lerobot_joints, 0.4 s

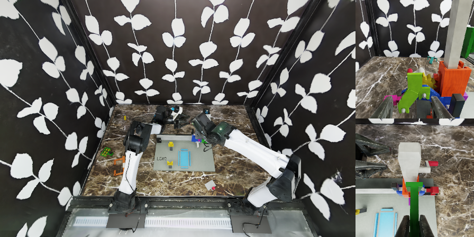R joints 48 91 85 -54 31 39, 321 -81 241, 67 -2 -74, -2 -100 2, 10. L joints -18 135 84 49 74 0, 454 -7 159, -2 -100 0, -100 2 5, 46. Camera -124 59 883, 63 0 -77, 1 -100 1
{"right_j1.pos": 48.5, "right_j2.pos": 90.5, "right_j3.pos": 84.8, "right_j4.pos": -53.8, "right_j5.pos": 30.7, "right_j6.pos": 38.7, "right_grip.pos": 11, "left_j1.pos": -17.7, "left_j2.pos": 135.3, "left_j3.pos": 83.9, "left_j4.pos": 48.5, "left_j5.pos": 73.9, "left_j6.pos": -0.1, "left_grip.pos": 50}

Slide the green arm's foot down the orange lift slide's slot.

{"right_j1.pos": 48.4, "right_j2.pos": 91.1, "right_j3.pos": 82.3, "right_j4.pos": -50.4, "right_j5.pos": 29.8, "right_j6.pos": 38.5, "right_grip.pos": 0, "left_j1.pos": -17.7, "left_j2.pos": 135.3, "left_j3.pos": 83.9, "left_j4.pos": 48.5, "left_j5.pos": 73.9, "left_j6.pos": -0.1, "left_grip.pos": 51}
